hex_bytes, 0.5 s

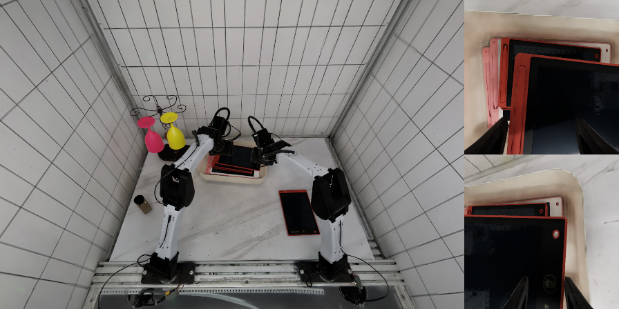R 125 753 591, -11 85 52, 97 21 -15, 37. L -49 750 630, 18 90 39, 98 -15 -12, 68. Camera 892, -1 77 63, 100 1 0

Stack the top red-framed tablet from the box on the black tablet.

665A316948037FC80B9A75A1A1C7F97FC8157EC463
